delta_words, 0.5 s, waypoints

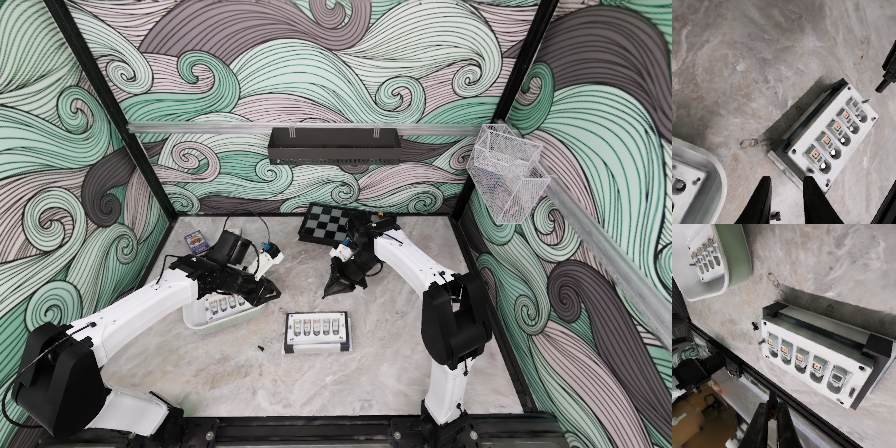R -11 687 418, -62 76 -17, 77 64 6, 7. L -157 691 414, 55 80 26, 70 -27 -66, 23. Camera 854, 1 72 69, 100 -1 0

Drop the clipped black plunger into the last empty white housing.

R right 15 down 24 near 29 tipaway 11 cw 6 tipright 22 close 7 L left 88 down 1 near 19 tipnear 9 ccw 24 tipleft 13 open 1
